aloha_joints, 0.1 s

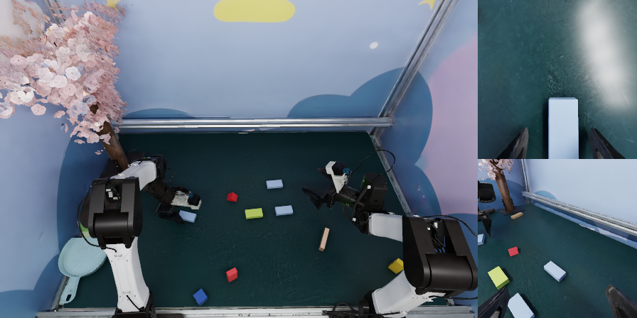R joints -4 91 34 41 -52 -13, 387 -201 149, 65 73 -19, 74 -67 -2, 95. L joints 2 119 81 -61 28 109, 342 236 21, -14 -47 -87, -96 27 0, 63. Camera -112 56 876, 63 -1 -77, -1 -100 0
[0.031, 2.081, 1.417, -1.067, 0.482, 1.907, 0.66, -0.074, 1.596, 0.601, 0.712, -0.900, -0.234, 0.99]

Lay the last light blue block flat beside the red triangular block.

[0.027, 2.086, 1.396, -1.046, 0.490, 1.892, 0.65, -0.074, 1.596, 0.601, 0.712, -0.900, -0.234, 1.00]
